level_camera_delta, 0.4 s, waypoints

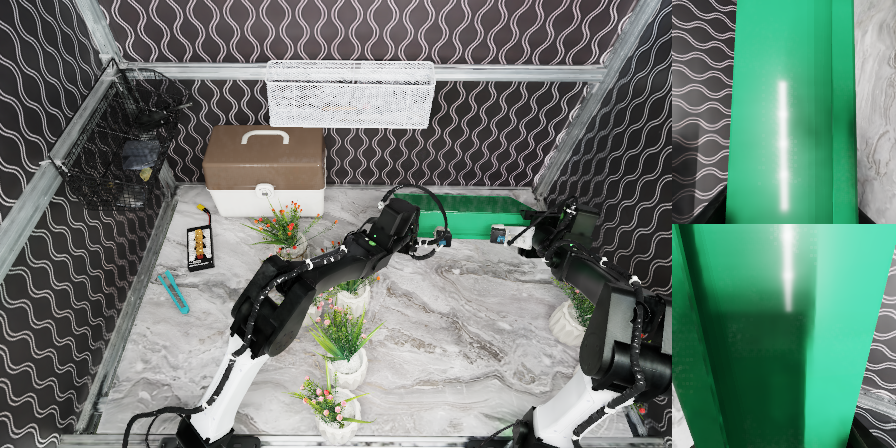R 463 743 608, -6 52 85, 1 -85 52, 61. L 195 743 618, 52 43 74, 0 86 -51, 61. Camera 894, 1 77 63, 100 -1 0

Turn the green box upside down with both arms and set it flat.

R504524523524498499461 L505523518522502499462
